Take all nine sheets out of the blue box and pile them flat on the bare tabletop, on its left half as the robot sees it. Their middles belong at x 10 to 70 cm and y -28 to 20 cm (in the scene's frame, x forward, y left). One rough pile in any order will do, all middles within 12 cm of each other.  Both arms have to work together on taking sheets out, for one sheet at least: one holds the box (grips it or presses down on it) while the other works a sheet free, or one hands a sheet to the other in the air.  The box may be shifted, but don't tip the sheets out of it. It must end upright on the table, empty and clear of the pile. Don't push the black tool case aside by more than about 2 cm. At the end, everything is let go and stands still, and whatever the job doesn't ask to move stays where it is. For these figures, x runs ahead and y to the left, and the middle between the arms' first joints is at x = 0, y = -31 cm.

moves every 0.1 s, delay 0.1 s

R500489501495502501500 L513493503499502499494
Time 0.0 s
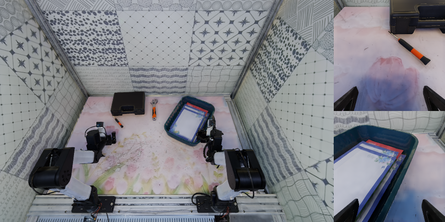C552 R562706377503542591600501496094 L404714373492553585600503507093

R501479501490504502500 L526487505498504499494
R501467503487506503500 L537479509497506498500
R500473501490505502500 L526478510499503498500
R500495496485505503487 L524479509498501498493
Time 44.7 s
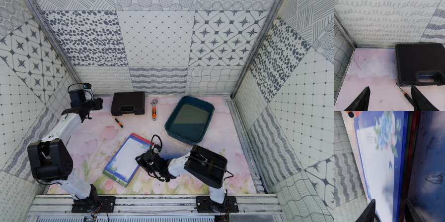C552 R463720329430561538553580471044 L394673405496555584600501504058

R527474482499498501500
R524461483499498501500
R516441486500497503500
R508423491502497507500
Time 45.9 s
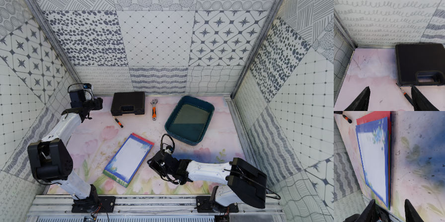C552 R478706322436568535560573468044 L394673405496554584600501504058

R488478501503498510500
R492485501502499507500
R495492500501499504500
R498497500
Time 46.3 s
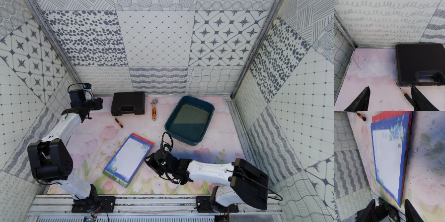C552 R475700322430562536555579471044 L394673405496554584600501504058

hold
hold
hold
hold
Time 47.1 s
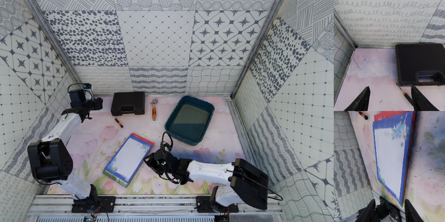C552 R474700322429561535554579472044 L394673405496554584600501504058

hold
hold
hold
hold
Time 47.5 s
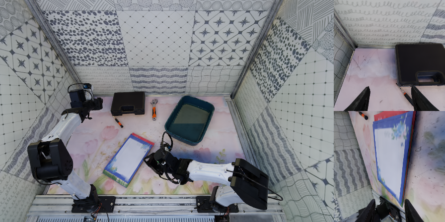C552 R474700322429561535554579472044 L394673405496554584600501504058

hold
hold
hold
hold
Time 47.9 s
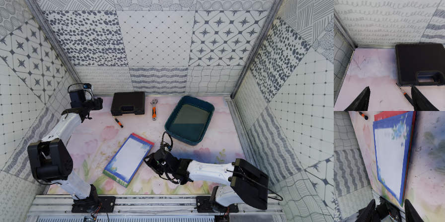C552 R474700322429561536554579472044 L394673405496554584600501504058

done
